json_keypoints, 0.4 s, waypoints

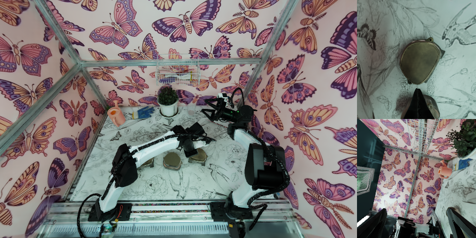R 421 -189 328, 38 92 12, 24 3 -97, 95. L 276 -125 104, 12 -28 -95, -97 -24 -5, 0. Camera -49 -48 798, 64 0 -77, -1 -100 -1
{"right": {"points": [375.6, -298.8, 313.4, 407.5, -190.5, 383.9, 435.1, -187.2, 271.9]}, "left": {"points": [260.9, -91.0, 217.8, 266.0, -127.3, 103.1, 285.4, -122.5, 104.2]}}

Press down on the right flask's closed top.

{"right": {"points": [377.0, -300.2, 313.1, 408.2, -191.6, 383.6, 435.1, -187.9, 271.4]}, "left": {"points": [269.1, -123.4, 205.7, 275.7, -159.5, 91.0, 295.0, -154.5, 92.3]}}
